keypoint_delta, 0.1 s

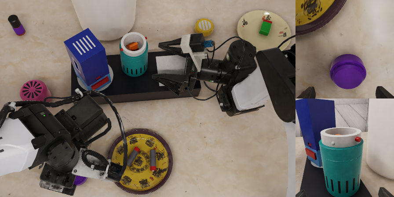R 44 654 397, -98 -1 19, 19 2 98, 86. L -152 692 147, -1 100 0, -25 0 -97, 71. Camera 745, 2 91 42, 100 -2 0

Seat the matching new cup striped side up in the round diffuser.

R500500500499500496501500504 L498517496500500494501501503
